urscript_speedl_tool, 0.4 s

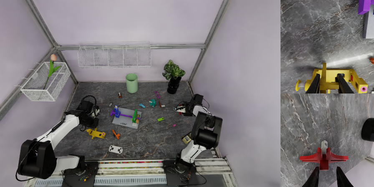R 345 822 514, -12 82 56, 3 -56 83, 33. L -321 799 370, 6 97 24, 97 0 -24, 27. Camera 878, 0 77 63, 100 0 0

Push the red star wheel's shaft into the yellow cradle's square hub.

speedl(in_tool([0.000, -0.002, 0.003, 0.00, 0.00, 0.00]), a=5) # right
rq_move(163) # right
speedl(in_tool([0.000, 0.000, 0.000, 0.00, 0.00, 0.00]), a=5) # left
rq_move(254) # left
